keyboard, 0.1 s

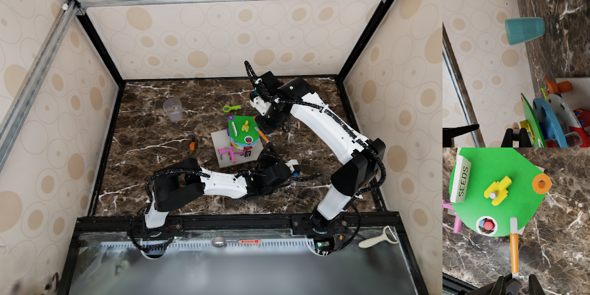R 145 703 451, -9 98 20, 85 -3 53, 23. L 163 758 408, 22 22 95, -22 96 -17, 6. Camera 923, -2 88 47, 100 2 0

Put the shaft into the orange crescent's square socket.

L> x6
